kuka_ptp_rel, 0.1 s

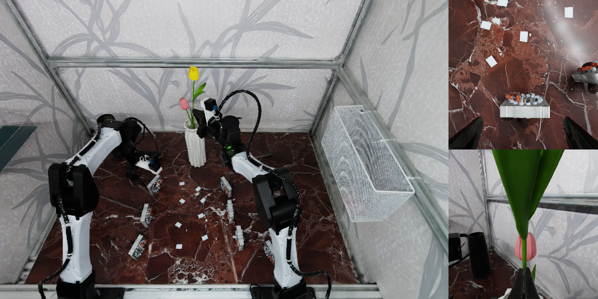R joints 22 121 90 40 -22 3, 549 -9 307, 69 71 15, 72 -70 0, 2. L joints -8 131 119 -84 24 112, 409 176 101, -16 -39 -91, -88 47 -5, 87. Camera -102 -110 867, 64 -1 -76, 0 -100 1

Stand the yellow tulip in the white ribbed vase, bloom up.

R: PTP_REL {A1 -0.01, A2 0.06, A3 -0.07, A4 0.11, A5 -0.01, A6 0.00}
R: GRIP(0.0)
L: GRIP(88.0)
